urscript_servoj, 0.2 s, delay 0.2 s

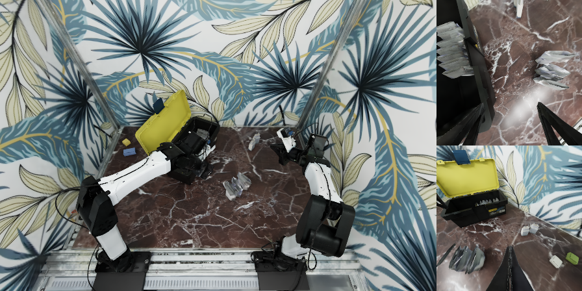R joints -20 85 61 -16 -54 -35, 401 -301 235, 69 62 -38, 67 -74 0, 0. L joints -43 102 89 -47 -2 -3, 333 1 184, 38 -32 -87, -65 -76 0, 83. Camera -118 -58 894, 62 -1 -78, -1 -100 0
servoj([-0.3506, 1.4815, 1.0607, -0.2838, -0.9463, -0.6144]) # right
rq_move(255) # right
servoj([-0.7559, 1.7795, 1.5616, -0.8210, -0.0393, -0.0519]) # left
rq_move(27) # left

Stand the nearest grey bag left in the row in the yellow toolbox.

servoj([-0.9056, 1.7157, 1.4612, -0.8039, -0.0649, -0.0984]) # left
rq_move(24) # left
